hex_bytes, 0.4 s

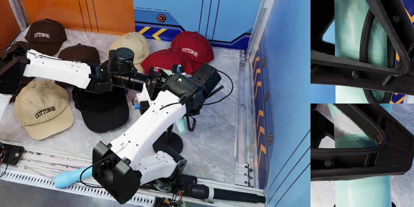R 60 673 581, -15 79 60, 98 7 16, 40. L 57 655 631, 97 16 -18, -16 99 1, 55. Camera 881, 0 75 66, 100 0 0

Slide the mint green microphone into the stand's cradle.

7EE7F97FB7FA7E581148B7F081D6037FF8017FE61A
